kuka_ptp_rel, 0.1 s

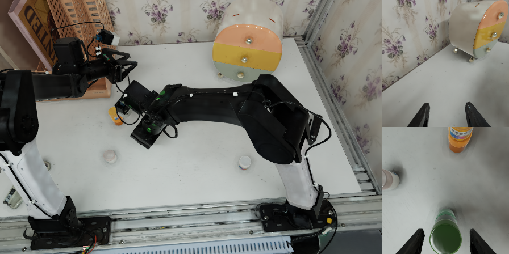R joints 56 120 88 -34 -1 0, 267 108 63, 23 35 -91, 84 -55 0, 54. L joints -3 113 65 25 50 17, 489 149 163, 55 -80 -25, -82 -57 0, 43. Camera -122 -8 718, 53 -3 -85, -7 -100 -1

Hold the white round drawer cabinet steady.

R: PTP_REL {A1 -1.06, A2 -2.53, A3 0.70, A4 -2.49, A5 0.81, A6 0.76}
R: GRIP(55.2)
L: GRIP(44.2)
